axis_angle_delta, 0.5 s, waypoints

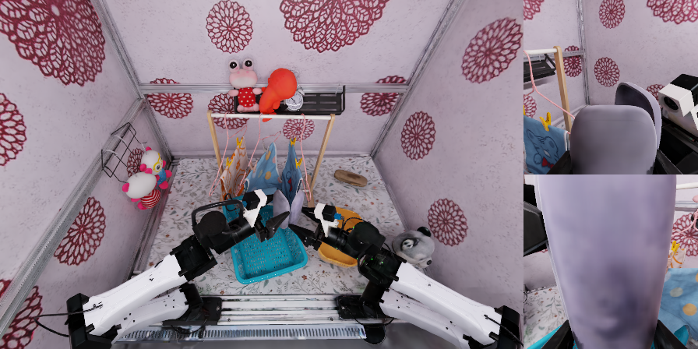R 185 -46 320, 52 85 1, 85 -52 1, 62. L 182 17 393, 52 -85 7, -86 -52 -1, 61. Camera -129 63 896, 64 0 -76, -1 -100 0

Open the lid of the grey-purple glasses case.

right position: 0.1 0.1 -1.4; rotation: -0.71 0.66 -0.24 1.3; gripper: 5.6
left position: 0.1 0.0 -1.4; rotation: 0.74 0.65 0.18 1.6; gripper: 5.6
